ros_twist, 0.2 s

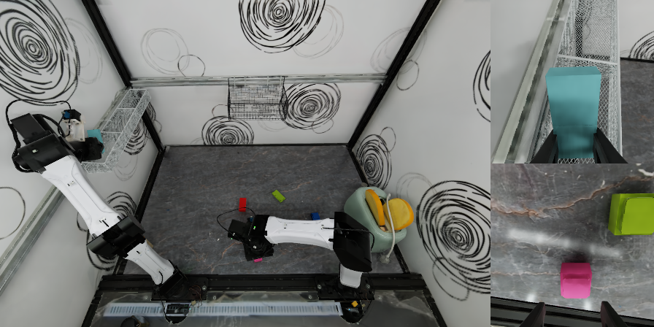R 107 14 58, 0 0 -100, 19 -98 0, 49. L 346 552 412, 76 15 -63, 17 -98 -2, 31. Camera -125 55 885, 64 0 -77, -1 -100 -1

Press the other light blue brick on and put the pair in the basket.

right_twist: {linear: {x: 0.000, y: 0.000, z: 0.000}, angular: {x: 0.00, y: 0.00, z: 0.00}}
right_gripper: {position: 0.050}
left_twist: {linear: {x: 0.001, y: 0.007, z: -0.033}, angular: {x: -0.02, y: 0.10, z: -0.01}}
left_gripper: {position: 0.000}
